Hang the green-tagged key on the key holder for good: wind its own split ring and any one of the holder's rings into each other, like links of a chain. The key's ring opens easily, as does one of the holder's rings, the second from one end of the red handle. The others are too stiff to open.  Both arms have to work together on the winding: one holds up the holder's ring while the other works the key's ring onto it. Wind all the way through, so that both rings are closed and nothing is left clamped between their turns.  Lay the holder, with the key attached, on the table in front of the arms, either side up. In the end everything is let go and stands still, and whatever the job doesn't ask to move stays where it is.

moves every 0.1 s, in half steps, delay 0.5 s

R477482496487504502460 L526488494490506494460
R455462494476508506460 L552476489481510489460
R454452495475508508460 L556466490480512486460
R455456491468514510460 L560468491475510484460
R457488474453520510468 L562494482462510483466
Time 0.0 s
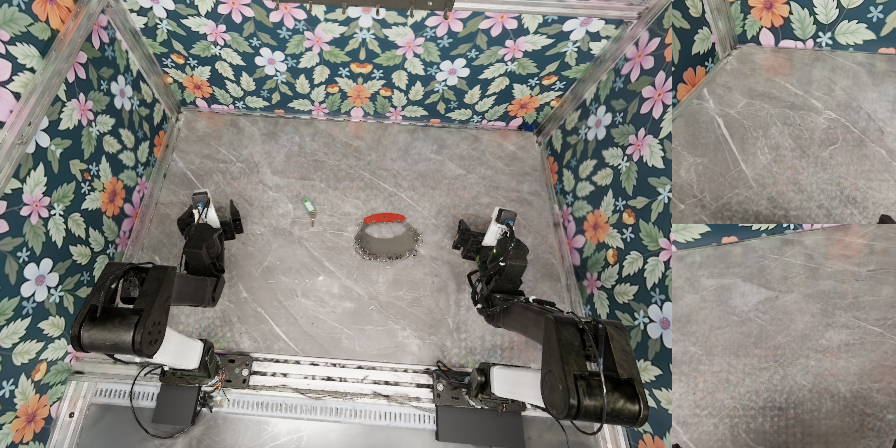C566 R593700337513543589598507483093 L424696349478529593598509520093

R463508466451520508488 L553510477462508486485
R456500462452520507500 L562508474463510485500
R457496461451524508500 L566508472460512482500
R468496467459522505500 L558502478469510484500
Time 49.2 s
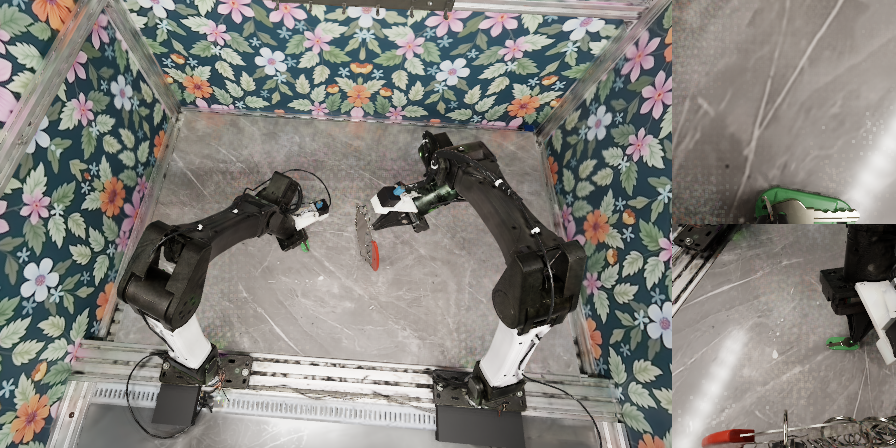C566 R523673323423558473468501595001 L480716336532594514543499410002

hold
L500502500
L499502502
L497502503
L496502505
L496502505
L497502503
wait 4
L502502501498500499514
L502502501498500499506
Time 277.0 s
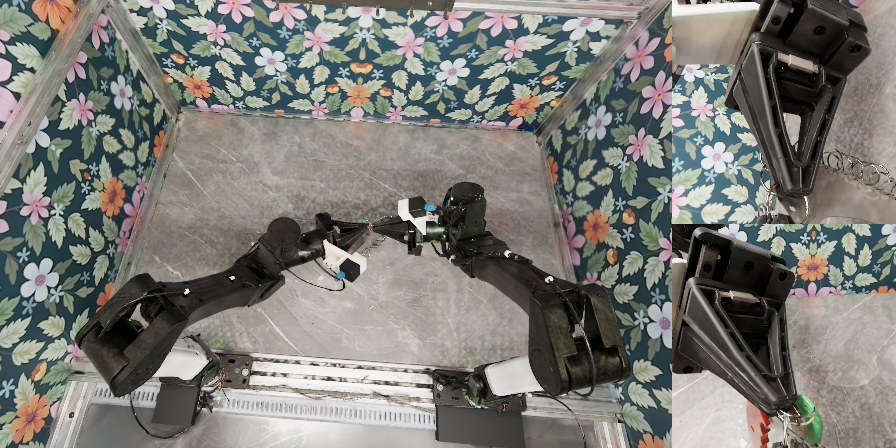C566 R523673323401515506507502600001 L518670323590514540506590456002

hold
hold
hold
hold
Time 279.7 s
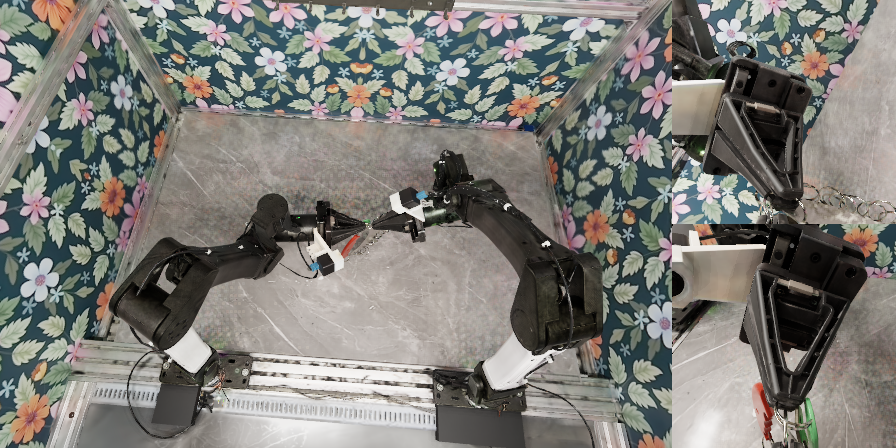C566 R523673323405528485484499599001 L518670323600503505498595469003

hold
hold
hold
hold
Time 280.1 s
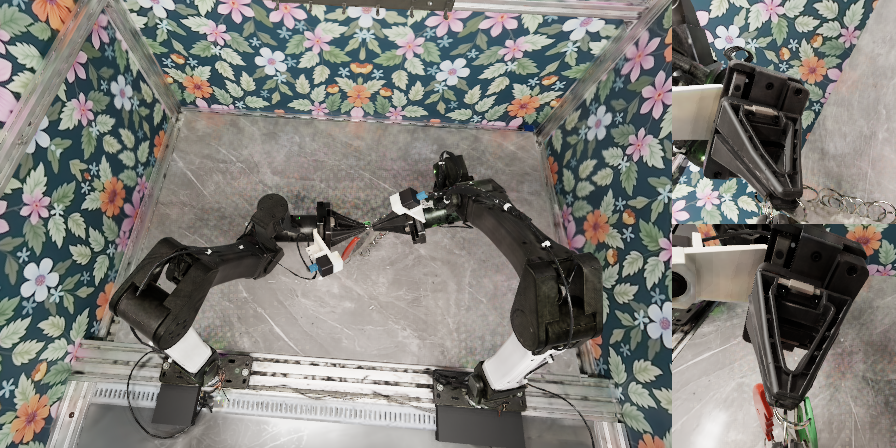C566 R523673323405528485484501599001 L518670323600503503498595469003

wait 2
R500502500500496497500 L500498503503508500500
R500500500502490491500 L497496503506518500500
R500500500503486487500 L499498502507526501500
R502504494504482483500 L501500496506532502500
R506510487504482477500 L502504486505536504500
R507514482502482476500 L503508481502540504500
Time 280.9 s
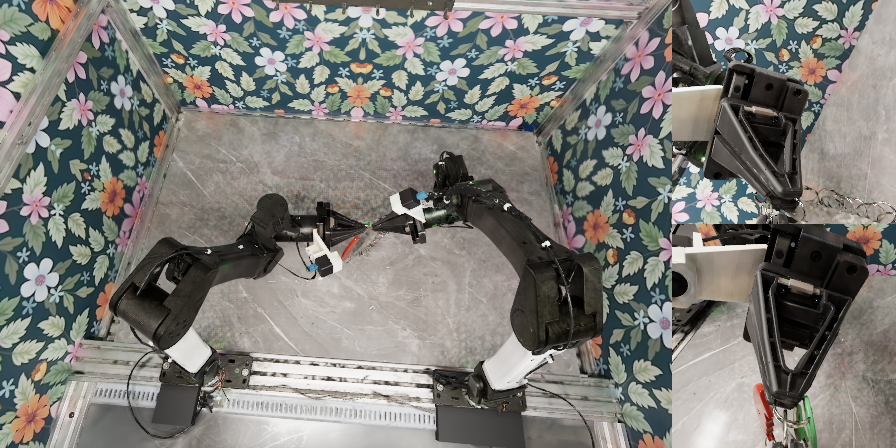C566 R523673323405527484484501599001 L517670323600503503498595470003

R507516480504480474500 L502510479500542506500
R507516480505480473500 L502510479499542507500
R506516481505478473500 L500508479498542506500
R506516481506478471500 L500508479496542507500
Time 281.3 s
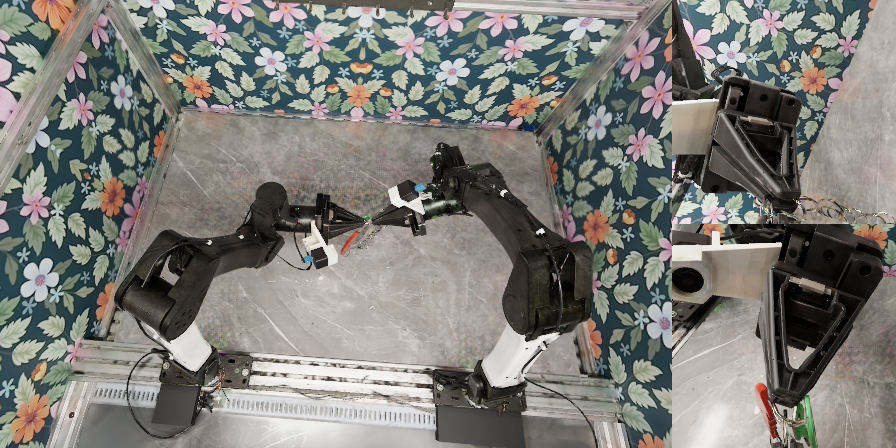C566 R523671326407531480479500598001 L517668325600503492496597475003

R506518481502482476500 L500510479495532506500
R506518481500488482500 L499512476492522506500
R507520480499490486500 L498514475492514504500
R506518484498492490500 L500512479490512502500
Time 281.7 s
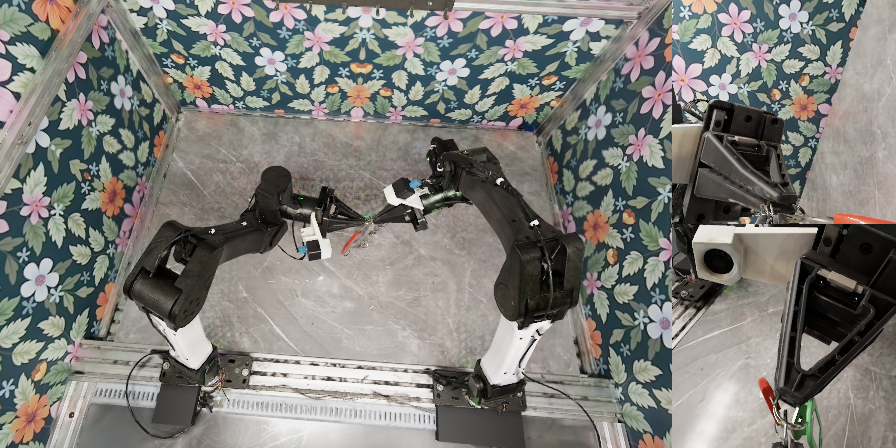C566 R523671326412540474471499596001 L517668325597505476490597479003

R508514488499494492500 L501508483493510502500
R508514488498496490500 L501508483493508502500
R508512491499496492500 L500506487493506502500
R506510492498498493500 L499502492494504500500
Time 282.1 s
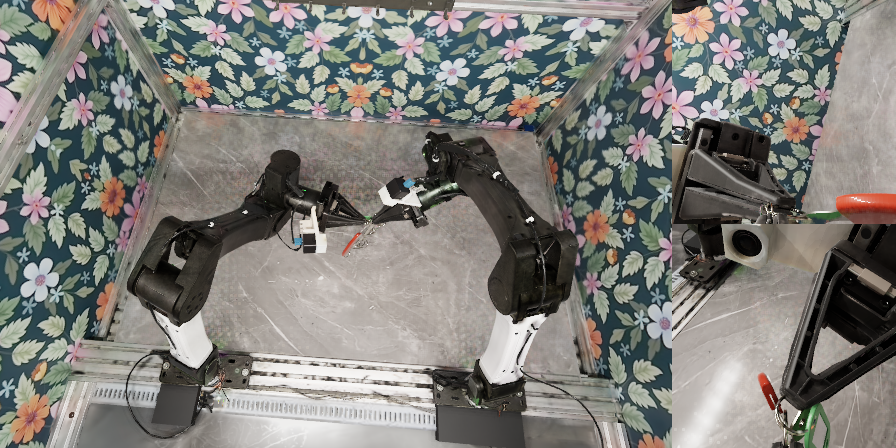C566 R522671325416546470466499594001 L517668325594507466486597481003

R505508494 L498502496
R504506498
R503504500
hold
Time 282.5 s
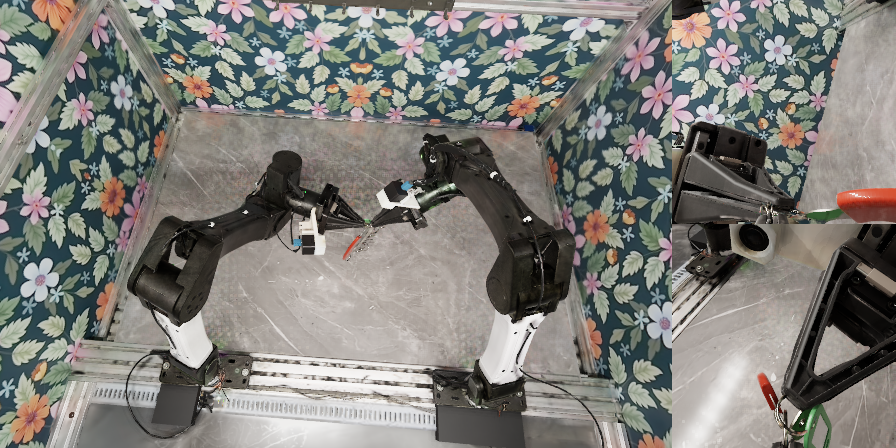C566 R522672324418547468464500593001 L517669324593507464485597479003

hold
hold
hold
hold
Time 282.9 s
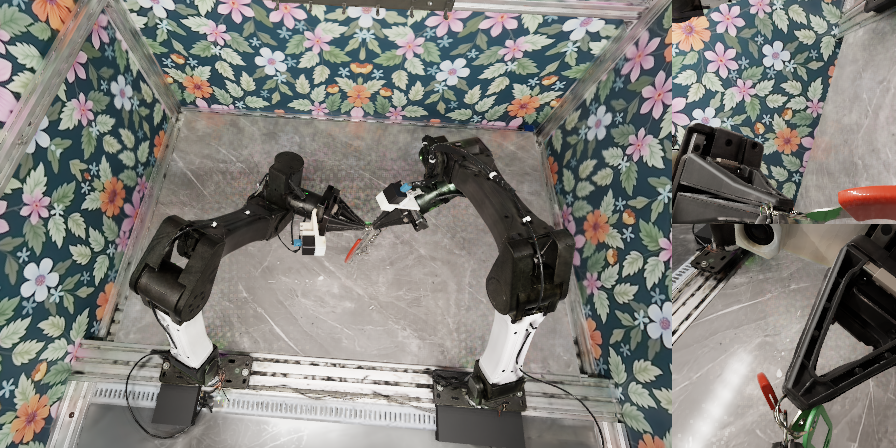C566 R523672323419548467463501593001 L517669323593506463484596477003

hold
hold
hold
hold
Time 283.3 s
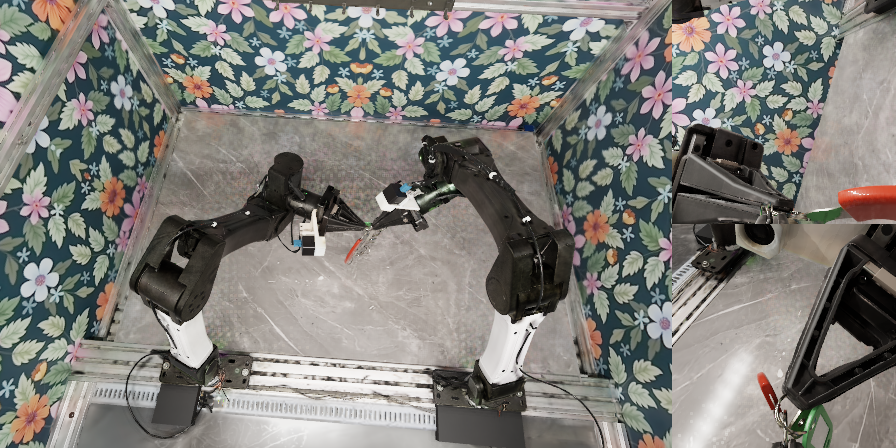C566 R523672323419548467463502593001 L517669323593506463484596477003

L500496497
L500492494
L500492494
L501492496
L500492497502500501514
L500492497503500500508
R497496500 L501492498
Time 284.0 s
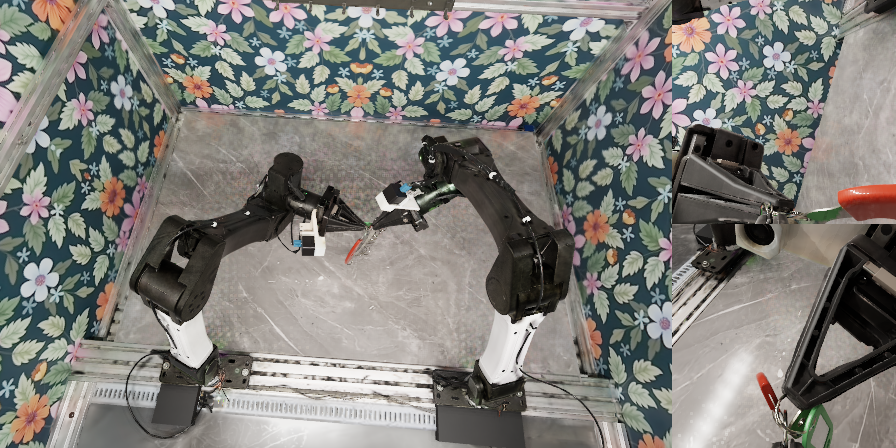C566 R523672323419548467463502593001 L517669323593506463485596477003

R493484499501502508500 L503492503
R491480498501502511500 L503494505
R491480498501502511500 L503498505
R491478498499502510500 L504504508497496503500
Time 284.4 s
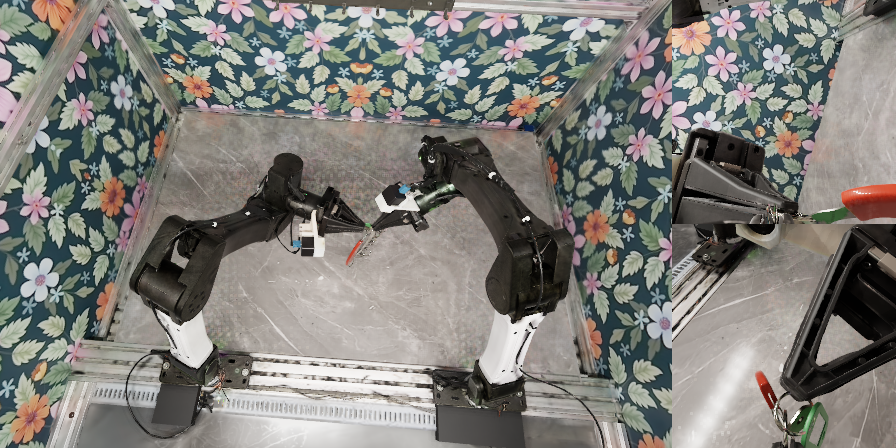C566 R524675323421552466462503593001 L517669322592505461485596478013

R493480499501502508500 L498504509
R493482499502500507500 L491502511
R496486499 L487502510
R498488499 L481500513
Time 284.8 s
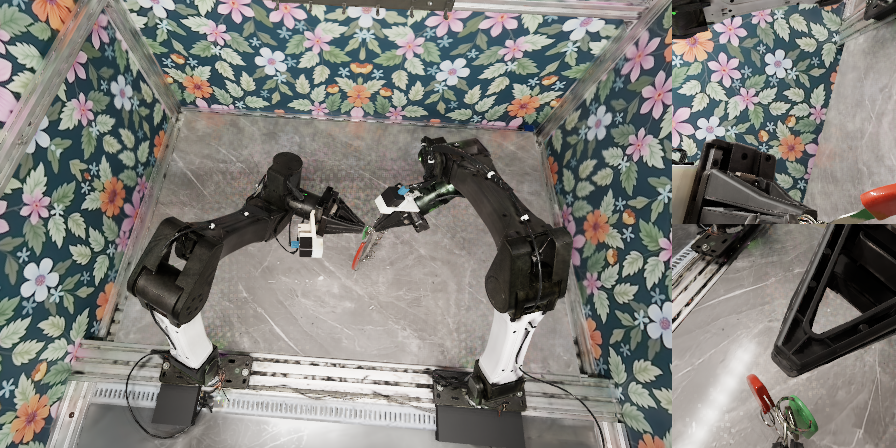C566 R524676323421552466463503593001 L517668321592505461485597479011

R498490499 L484498507497482500500
R500492497 L487496500494468500500
R501492498 L491498492493456502500
R501494498 L497490500494450500500
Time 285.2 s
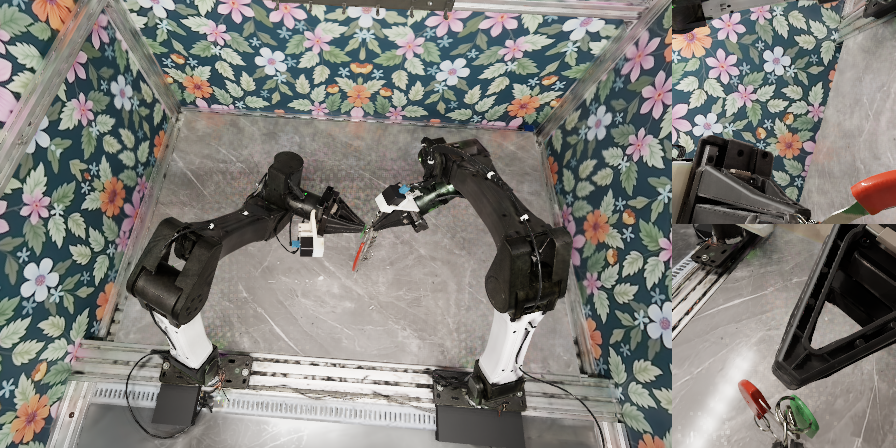C566 R523674323419549467463503593001 L517669322592506462484596478011

L502488507496446499500
L505492507496444499500
L505498507493442499500
L502500510493440499500
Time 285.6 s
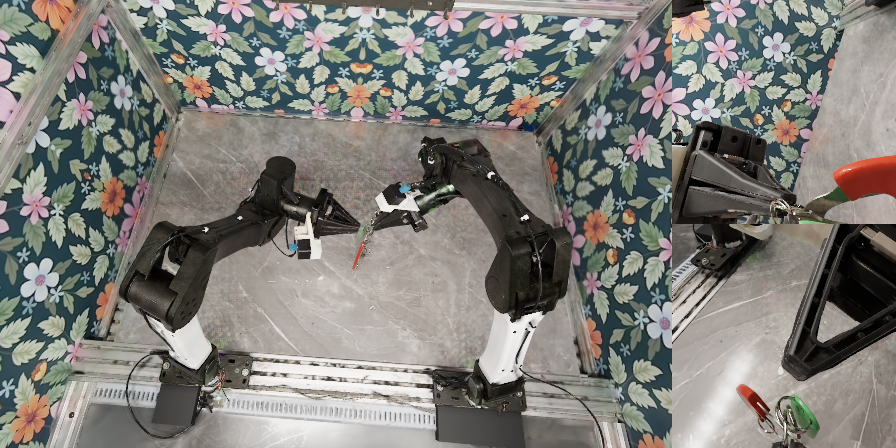C566 R523674323419548467463502593001 L514670321596508472485595473011

L501500511493438499500
L498500514491438498500
L497500516490436499500
L494502519490436499500
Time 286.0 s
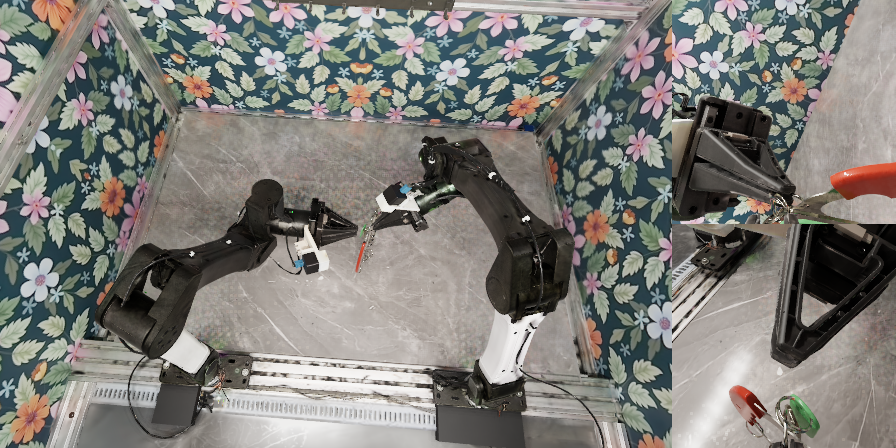C566 R523673323419548467463501593001 L514669320600509497490594469011

L493506518489434501500
L490512521486434501500
L488518521486432501500
L485520521486432501500
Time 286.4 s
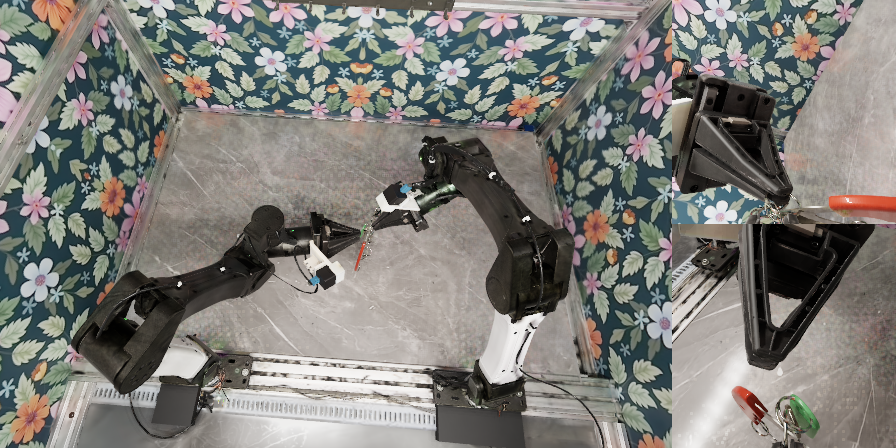C566 R523673323419548467463501593001 L515668318597511522497594465011

L480520520487432502500
L479516519487432502500
L479508522490430499500
L483496523493430496500
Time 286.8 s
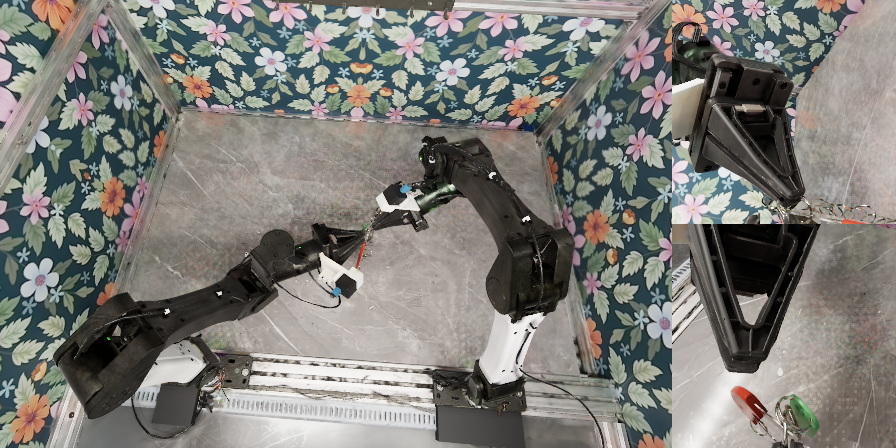C566 R523673323419548467463501593001 L517667316588513546506593463011

L487492528495446493500
L488502532495462496500
L488512529495476496500
L493510523498486496500
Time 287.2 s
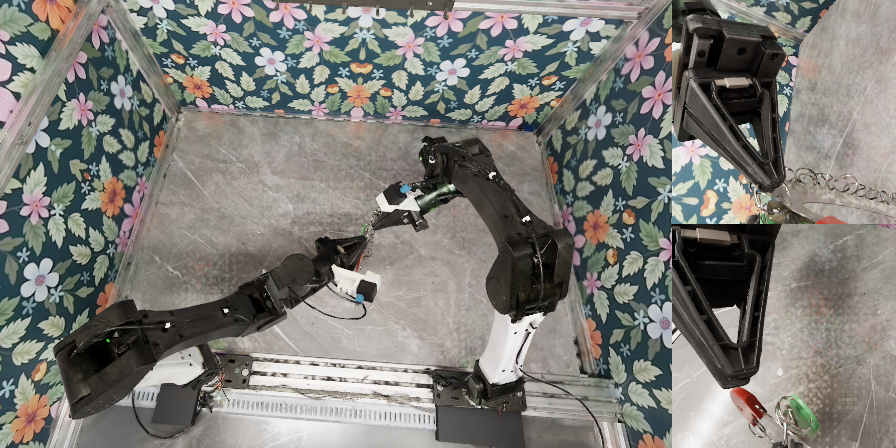C566 R523673323419548467463501593001 L517670315571520567511591461011

L499506517498490493500
L501500514498492493500
L501500514498494493500
L502498513500494494500
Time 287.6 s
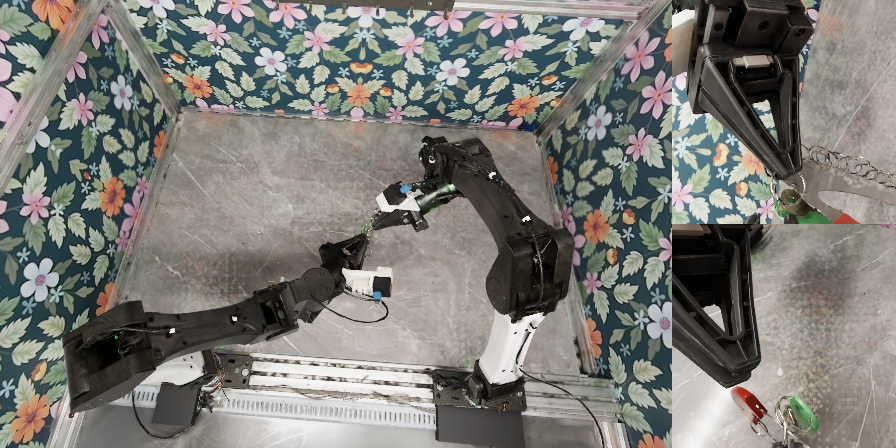C566 R523673323419548467463501593001 L517669316558521579518591463011

L502500513501496493500
L502498510501496493500
L502492507501498493500
L500488503501498493500
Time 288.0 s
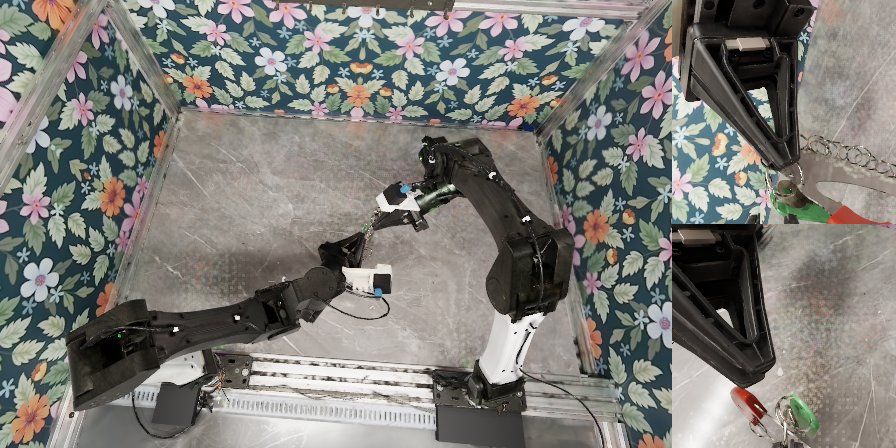C566 R523673323419548467463501593001 L516669317556521580518591463011

L502490501
L502492501
L503496500
L501498498
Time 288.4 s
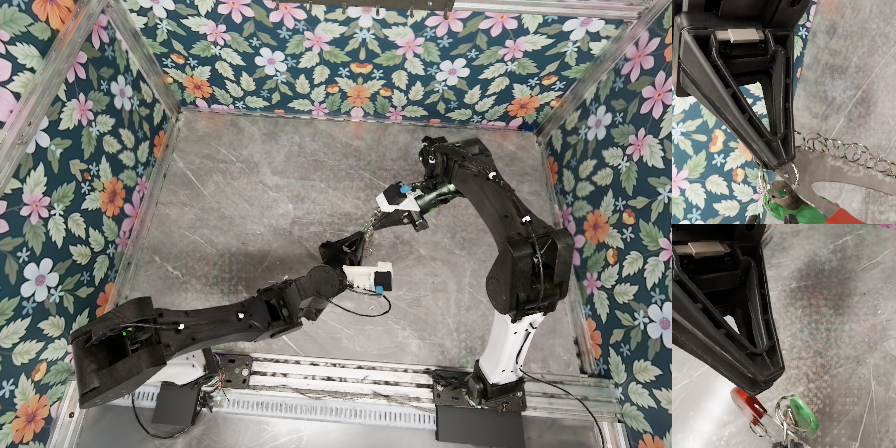C566 R523673323419548467463501593001 L516671318555522581520591462011

hold
hold
hold
L501506498495502490500
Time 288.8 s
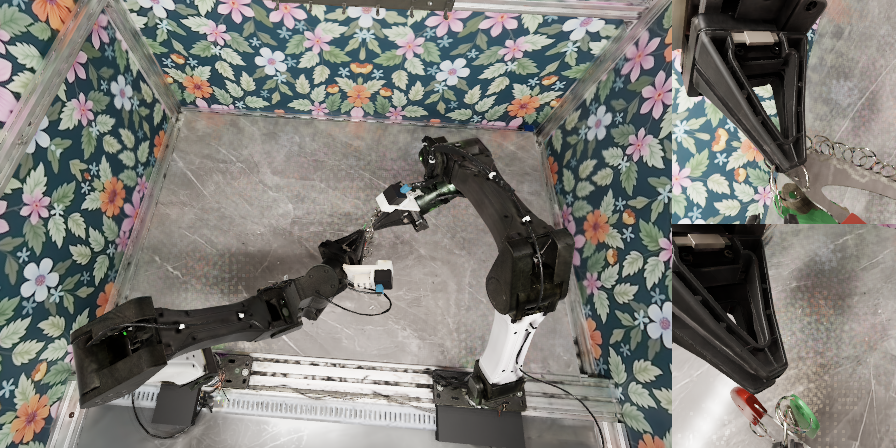C566 R523673323419549467463501593001 L517669319555520581522590463011

L500508500491504479500
L502512501489506470500
L502522501486506467500
L504526501488506477500
L507520501492506485500
L506512500495506493500
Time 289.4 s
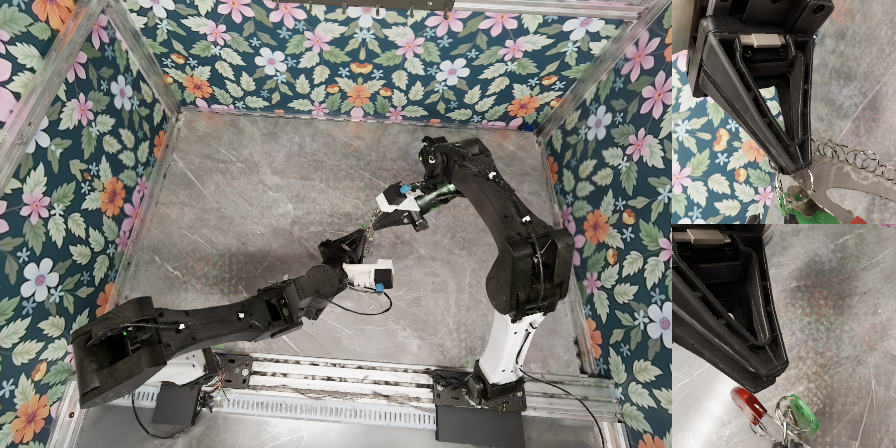C566 R523673323419549467463501593001 L517668319555518582526589463011

L503510497497504497500
L501512496
L501512496
L500514494
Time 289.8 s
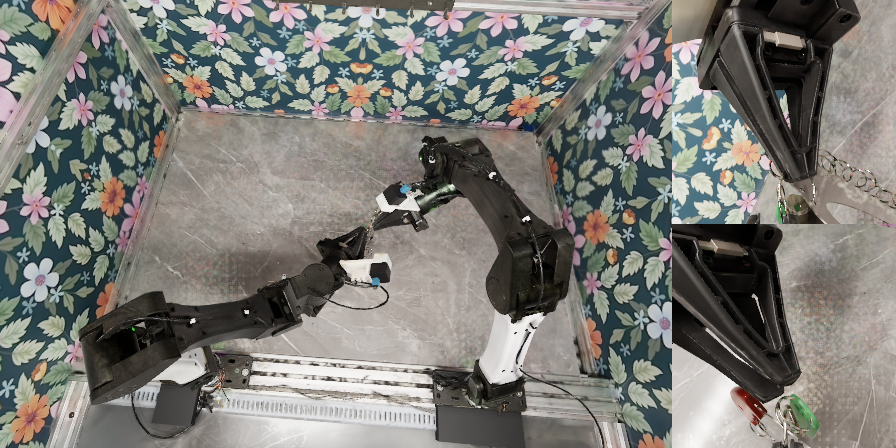C566 R523673323419549467463501593001 L517670321557515581538583458011

L500514494
L498514496
L498514496
L497512497
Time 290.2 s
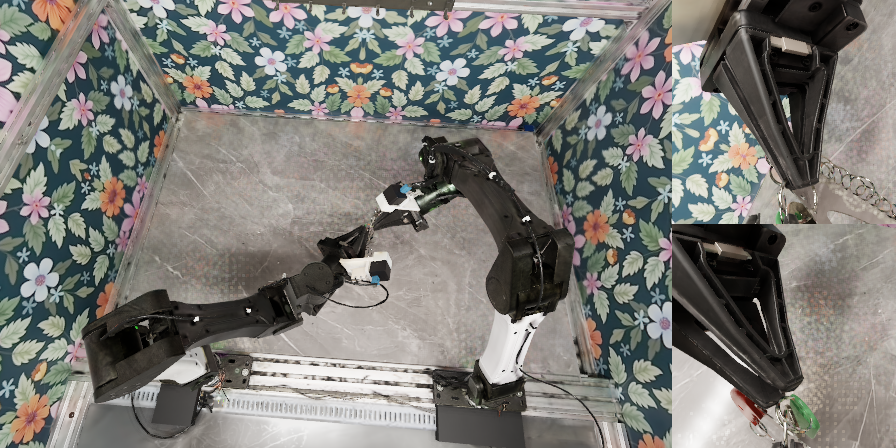C566 R523673323419549467463501593001 L518669321558514581539582458011

L498508499
L497504500
hold
hold
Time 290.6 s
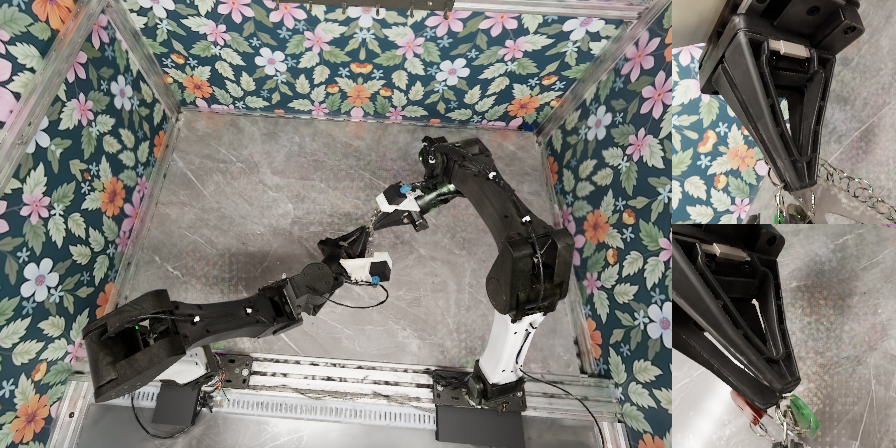C566 R523673323419549467463501593001 L518670320559514580539581457011

hold
hold
hold
L503498503
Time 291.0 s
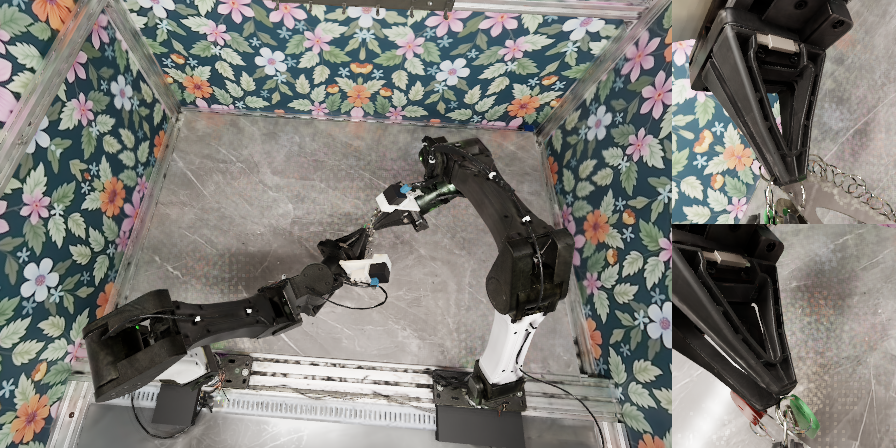C566 R523673323419549467463501593001 L518671320559515579538582456011

L503496505
L505496507
L508496506
L510494506
L512492508
L510488506
L510484506
L510482503
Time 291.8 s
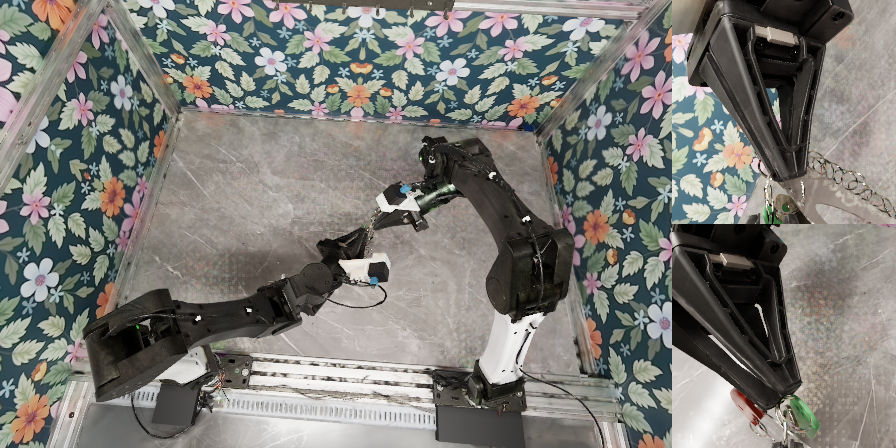C566 R523673323419549467463501593001 L517672321558516580538582456011

L510482503
L510482503
L510484503
L506492502
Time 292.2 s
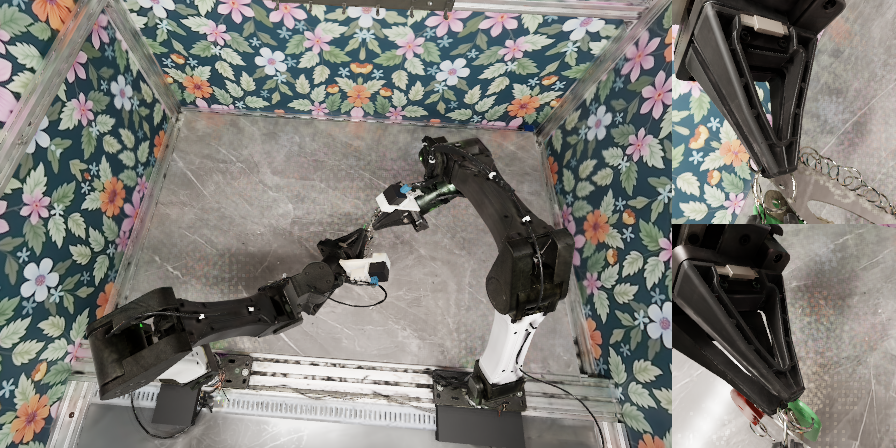C566 R523673323419549467463501593001 L517673321558517580537582456011

hold
hold
hold
hold
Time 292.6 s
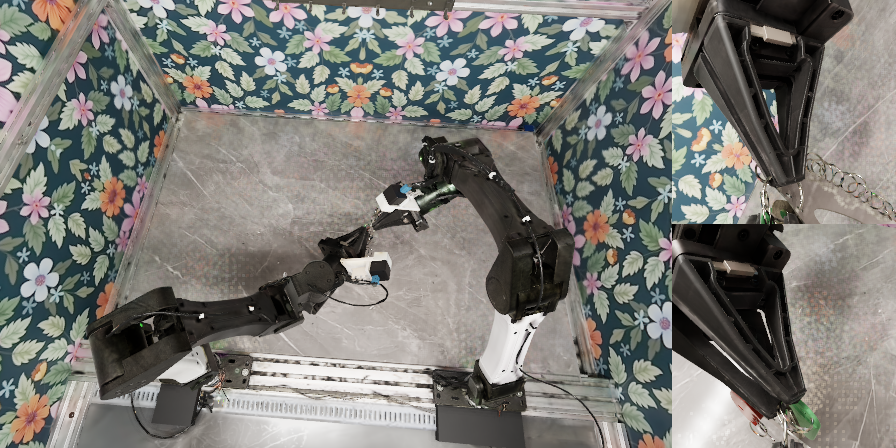C566 R523673323419549467463501593001 L518671322559515580538582457011

hold
L500500500500500500495
L500500500500502500495
L500498500500500500495
L499498502500500500495
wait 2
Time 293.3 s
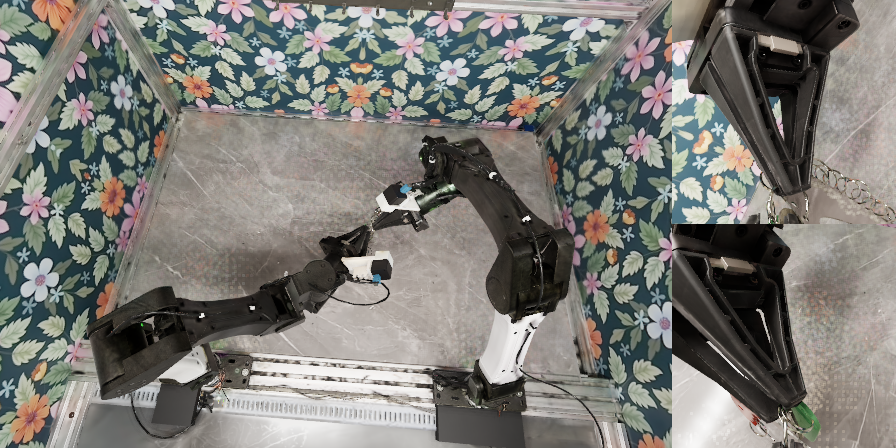C566 R523673323419549467463501593001 L519671322559515579538582456007

hold
hold
L499498502500500500508
hold
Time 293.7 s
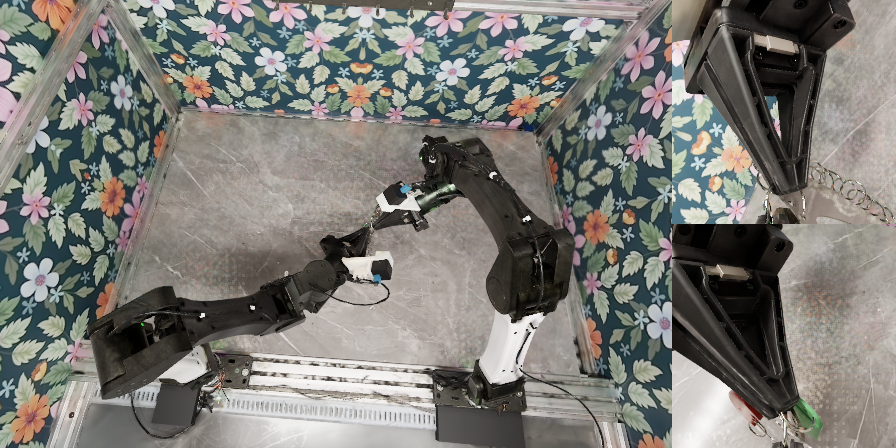C566 R523673323419549467463501593001 L519671322559515579538582456003

hold
hold
hold
hold
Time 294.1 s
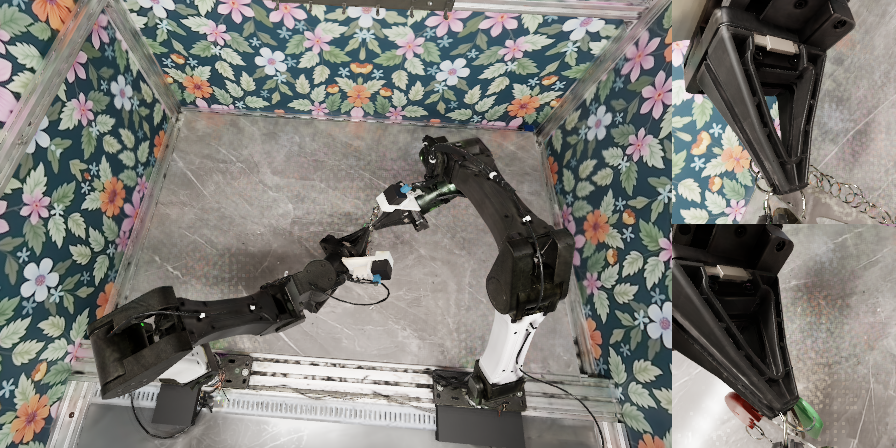C566 R523673323419549467463501593001 L519671322559515579538581456002

hold
hold
hold
L498498499508512499500
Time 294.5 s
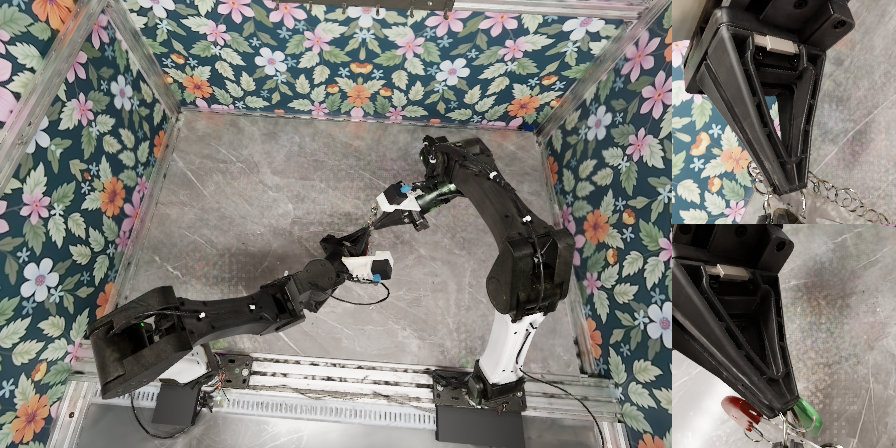C566 R523673323419549467463501593001 L519671322559515579538581456003

L497498497517522499500
L494498498524532499500
L494498495527538499500
L495500493528540501500
R501504498 L496502492528542501500
R503504497 L495502490528544501500
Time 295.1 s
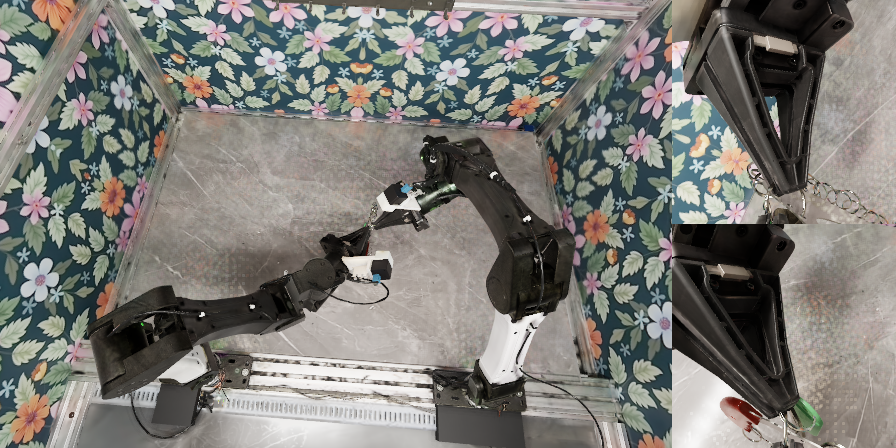C566 R524673324419549468464501593001 L519671322563514577536582455003

R503504497 L495502490528544501500
R503504497 L493502489527544502500
R503504497 L493500489526546501500
R503504497 L493500489524546502500
